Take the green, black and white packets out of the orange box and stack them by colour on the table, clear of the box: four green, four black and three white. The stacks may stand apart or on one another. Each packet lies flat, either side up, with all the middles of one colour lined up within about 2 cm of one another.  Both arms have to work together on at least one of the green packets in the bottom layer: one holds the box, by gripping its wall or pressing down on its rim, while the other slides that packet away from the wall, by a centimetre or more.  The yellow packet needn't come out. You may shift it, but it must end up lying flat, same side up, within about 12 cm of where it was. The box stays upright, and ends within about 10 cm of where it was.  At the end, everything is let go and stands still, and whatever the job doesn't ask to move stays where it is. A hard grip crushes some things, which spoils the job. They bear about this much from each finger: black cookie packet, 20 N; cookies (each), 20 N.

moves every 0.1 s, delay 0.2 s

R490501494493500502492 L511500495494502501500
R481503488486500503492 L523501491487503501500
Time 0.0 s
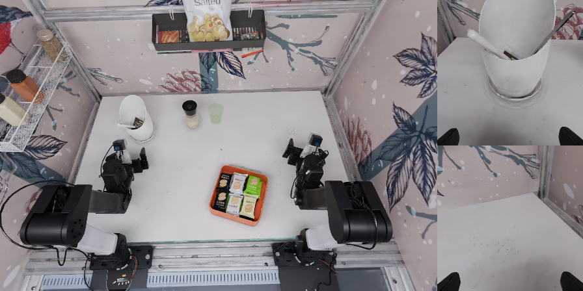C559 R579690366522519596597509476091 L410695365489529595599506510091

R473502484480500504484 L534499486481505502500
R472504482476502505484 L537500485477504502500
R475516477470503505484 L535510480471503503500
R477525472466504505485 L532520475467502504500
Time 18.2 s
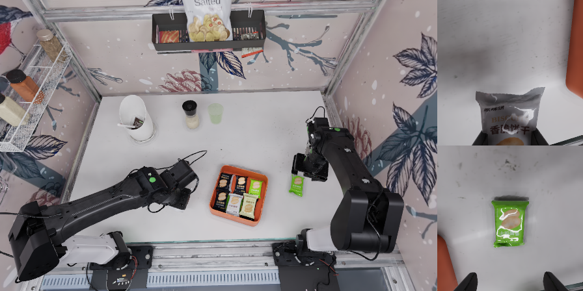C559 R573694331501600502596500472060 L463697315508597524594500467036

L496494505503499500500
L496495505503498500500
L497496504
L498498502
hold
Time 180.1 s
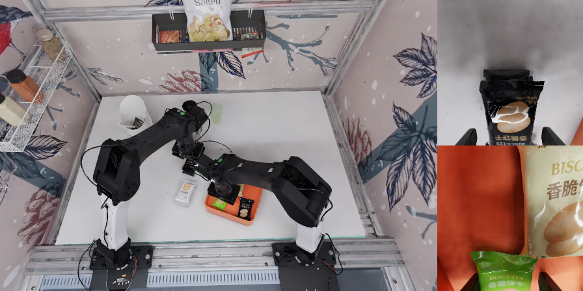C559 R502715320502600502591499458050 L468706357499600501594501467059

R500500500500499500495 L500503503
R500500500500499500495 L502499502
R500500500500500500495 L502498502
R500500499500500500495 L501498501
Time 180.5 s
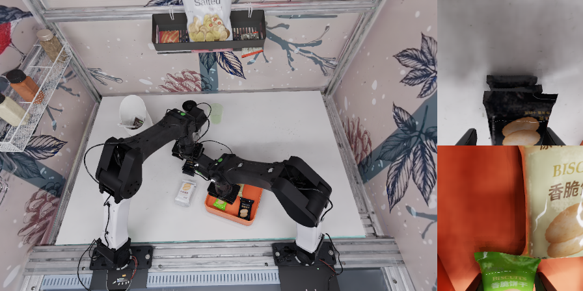C559 R502715320502600502591499458043 L467708357498600499595501468059

R501500499500500500495 L501498501
R500500499
R501499500
R500499500
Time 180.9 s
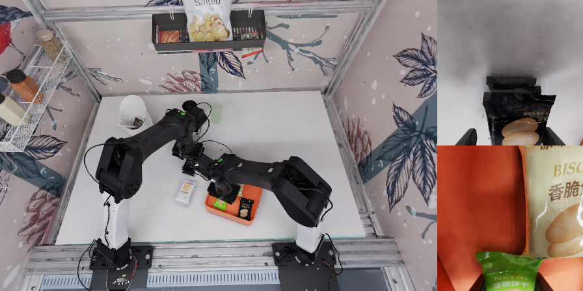C559 R502715320502600502591499458040 L467708358499600500595501468059

R500499500500500500508
R500499500
R498495494 L500487500
R497490489 L500475500
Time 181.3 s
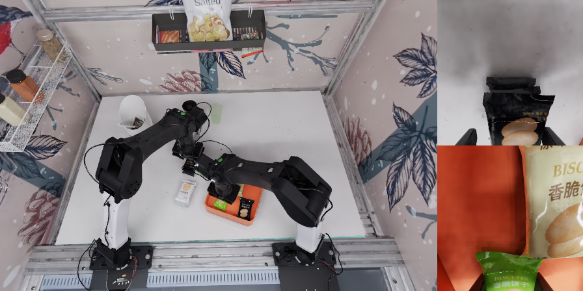C559 R502715320502600502591499458040 L467708358499600500595501468059

R499476489499500499500 L497465494497500501500
R502463488 L492461486494500503500
R507451492499501499500 L492474486494500503500
R511444495500501499500 L494486489496501502500
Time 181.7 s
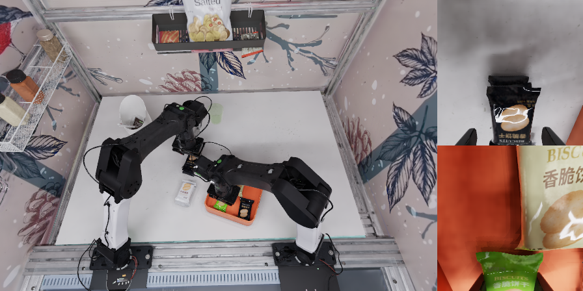C559 R503713318504600500591496459040 L468699360500600502595501468059

R516444494499501498500 L496496494498500501500
R517457493498501497500 L498498497500500500500
R526467498499500499500 L499498498500500500496
R535472504501500501500 L499498498
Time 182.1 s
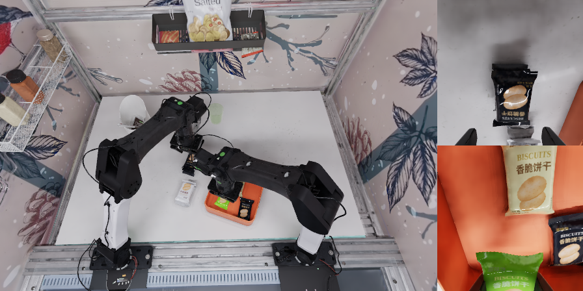C559 R504699317504600500591497458040 L468696359499600500595501468059

R537475507502500503500 L499498498
R541481505502498502500 L504498492
R541489502501497501500 L510498487501501499500
R545495501500496500500 L515498482
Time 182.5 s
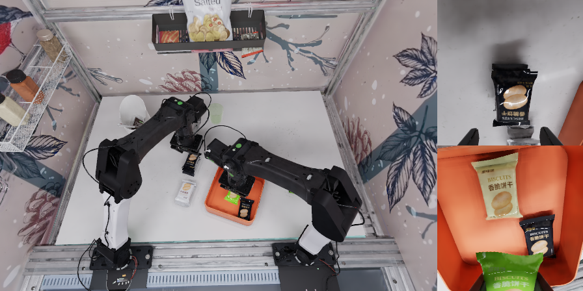C559 R515692319501600502589500455040 L468696359499600500595501468056

R534496500500496500500 L514497483
R533495501501495500500 L521493479503500497500
R534496502501494501500 L525492475503500496500
R542497502501494501500 L530492469503499495500
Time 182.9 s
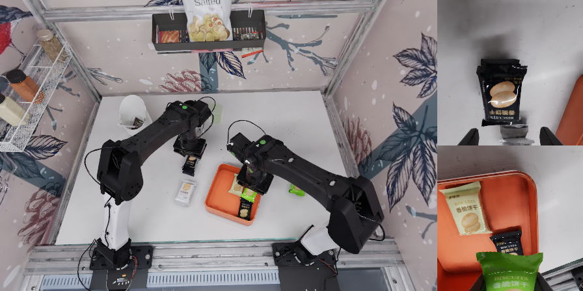C559 R528692320502600501589499455040 L472698355498600499594501467056

R533496503501495501500 L526492475503499496500
R531497502501492501500 L526493475503499496500
R533499502501490501500 L526494475503498496500
R541502502501490500500 L529495470503498496500
